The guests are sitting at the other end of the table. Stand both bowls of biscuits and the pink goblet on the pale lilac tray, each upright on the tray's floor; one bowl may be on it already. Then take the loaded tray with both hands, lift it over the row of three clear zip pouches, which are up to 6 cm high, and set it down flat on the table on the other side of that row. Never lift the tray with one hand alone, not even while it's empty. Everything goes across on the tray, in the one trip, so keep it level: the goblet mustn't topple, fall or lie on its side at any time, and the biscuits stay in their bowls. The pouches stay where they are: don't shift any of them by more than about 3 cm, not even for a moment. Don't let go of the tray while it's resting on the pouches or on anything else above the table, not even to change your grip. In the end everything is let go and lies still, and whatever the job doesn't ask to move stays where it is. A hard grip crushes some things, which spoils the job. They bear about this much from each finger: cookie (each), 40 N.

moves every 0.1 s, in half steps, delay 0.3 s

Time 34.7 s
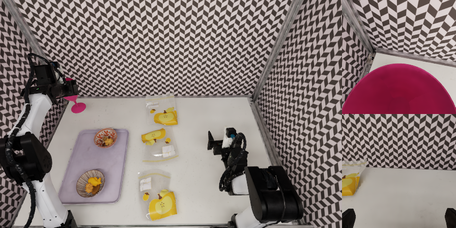C551 R552681370493507599600501507095 L376658416484560578598499521080

L486424416521506506500
L488428419521508508500
L494448418517510507500
L500470419513510506500
L508480418511510504500
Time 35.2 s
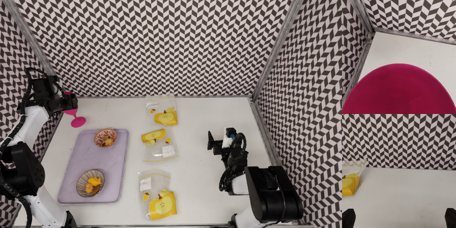C551 R552681370493507599600501507095 L377665400486565574598498520080

L514478419511510504500
L518476422513510504500
L526474423513510506500
L533478427511510506500
L539482430511510506500
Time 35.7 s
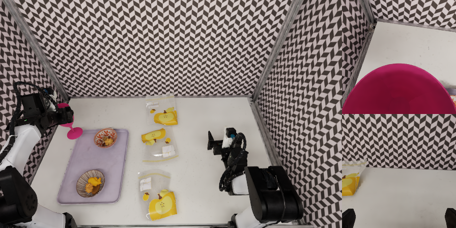C551 R552681370493507599600501507095 L378666383489565576599498517080

L548486433510510504500
L556492435508510503500
L562494438508510503500
L558498435506506503500
L554504432
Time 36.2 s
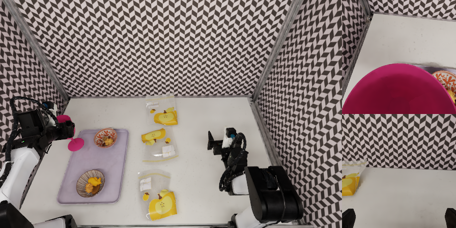C551 R552681370493507599600501507095 L386667366491562578599498512080

L543504439502500502500
L526518454
L509530469
L499550482500494502500
L495548493502494502500
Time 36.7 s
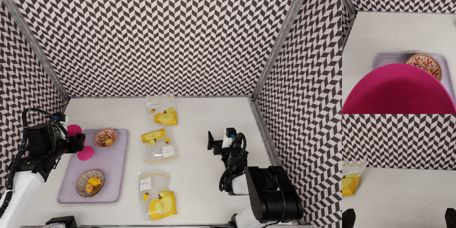C551 R552681370493507599600501507095 L400668355498559581600499504080

L491534503508494501500
L492514509512496502500
L494504513514496502500
L494502513514498502500
L494500511512498502500
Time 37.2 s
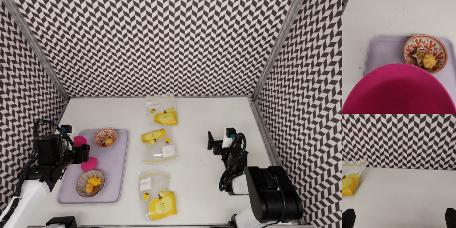C551 R552681370493507599600501507095 L401681350497564577600499505080

L494502509510498502500
L494500509508498501500
L494502509508498501500
L495506505506498501500
L495506503
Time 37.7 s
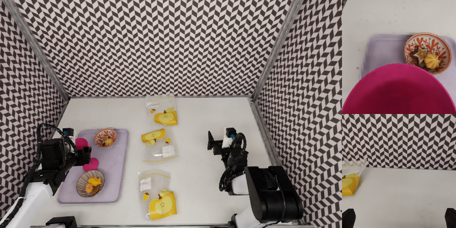C551 R552681370493507599600501507095 L401685350496562578600499506080

L494506499
L494506497
L494506497
L496506497
L494506497
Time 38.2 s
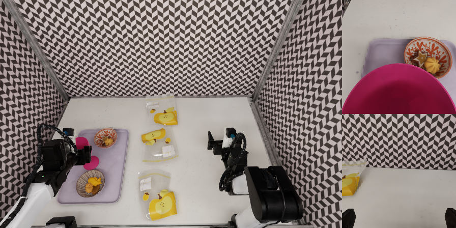C551 R552681370493507599600501507095 L401685352496559581600499506080

L497506495
L497506495
L499506496
L499506496
L499506496
